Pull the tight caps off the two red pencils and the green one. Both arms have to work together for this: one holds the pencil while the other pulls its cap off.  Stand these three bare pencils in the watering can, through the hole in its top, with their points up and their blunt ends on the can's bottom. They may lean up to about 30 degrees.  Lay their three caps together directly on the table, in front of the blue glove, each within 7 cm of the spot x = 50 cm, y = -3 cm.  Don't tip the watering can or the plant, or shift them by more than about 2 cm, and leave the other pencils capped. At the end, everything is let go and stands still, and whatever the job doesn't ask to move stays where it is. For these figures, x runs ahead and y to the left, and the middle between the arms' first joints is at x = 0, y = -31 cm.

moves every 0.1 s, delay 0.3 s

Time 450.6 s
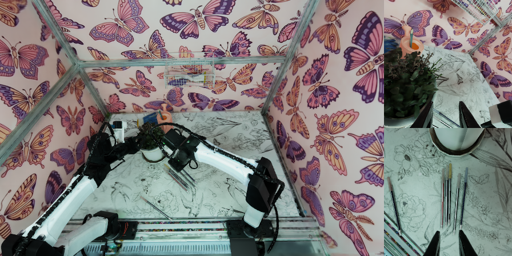C550 R481680340476595522565499576025 L444654362553525581577445467032

R496555490490503486500 L490455507517492493500
R499544492492503489500 L491460505515495494500
R499539494493503491500 L493464503513497495500
R499535497495502493500 L494465502512498495500
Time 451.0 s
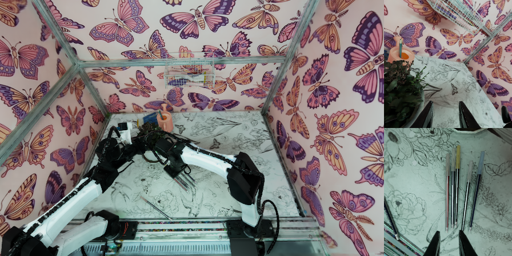C550 R478694337488598513566498575025 L449651362550514585575445464032

R498535498495502493500 L495469501511498496500
R499535497495502493500 L496473500510499497500
R500533496495502493500 L498479500507499498500
R502529496495501494500 L499486500505500499500
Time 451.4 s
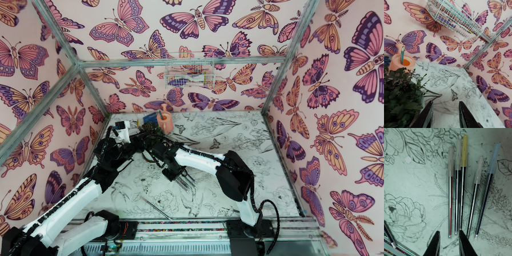C550 R476701337492599510567498574025 L448647363549508587575445463032

R502527496495501494500 L500492501
R503527495495501494500 L501496500
R503528495495501493500
R504529495495501493500
